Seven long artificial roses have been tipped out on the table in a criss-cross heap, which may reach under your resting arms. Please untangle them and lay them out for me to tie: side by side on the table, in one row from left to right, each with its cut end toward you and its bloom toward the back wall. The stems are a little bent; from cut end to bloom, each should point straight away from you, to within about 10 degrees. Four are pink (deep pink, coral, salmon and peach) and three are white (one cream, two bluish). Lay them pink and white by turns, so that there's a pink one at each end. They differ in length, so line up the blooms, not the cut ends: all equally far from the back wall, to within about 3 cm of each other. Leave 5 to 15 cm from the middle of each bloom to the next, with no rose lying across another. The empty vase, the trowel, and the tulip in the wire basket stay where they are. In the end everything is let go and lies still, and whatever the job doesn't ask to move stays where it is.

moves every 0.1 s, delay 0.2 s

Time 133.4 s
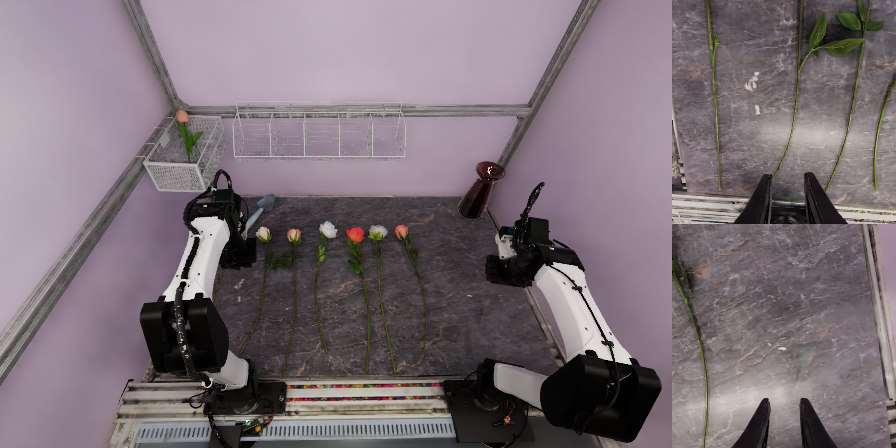C549 R611673355508591540598499481024 L440671361498599514600501509024

hold
hold
hold
hold
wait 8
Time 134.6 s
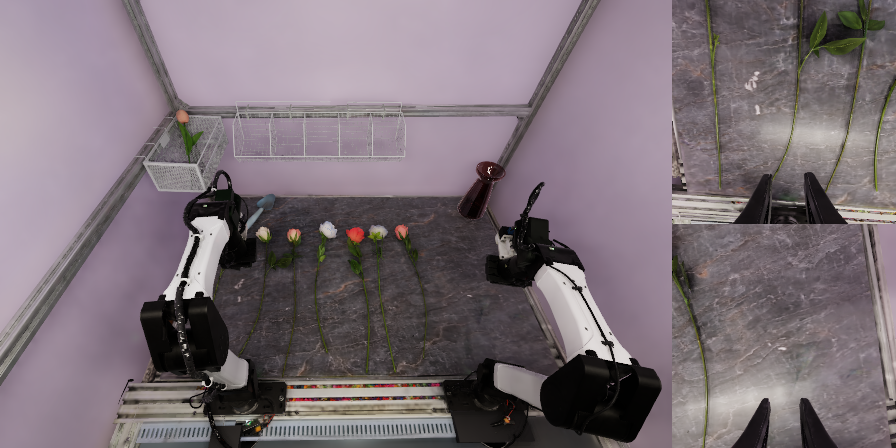C549 R611673355508591540598499481024 L439671361498599513600501510024

hold
hold
hold
hold
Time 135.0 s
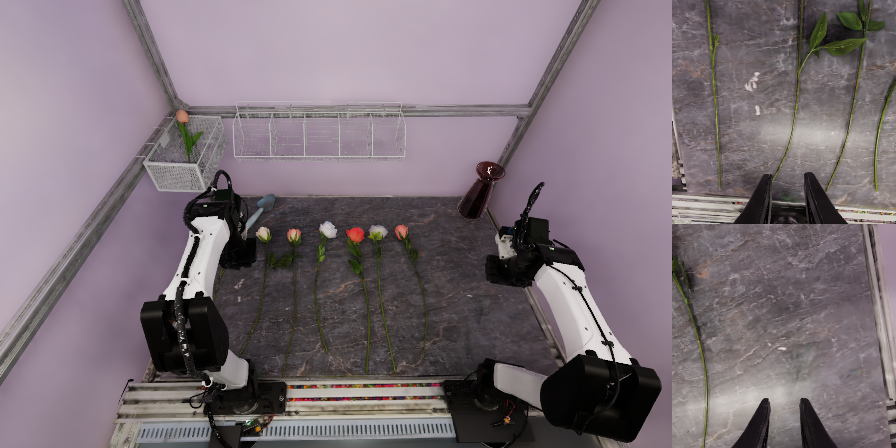C549 R611673355508591540598499481024 L439671361498599513600501510024

hold
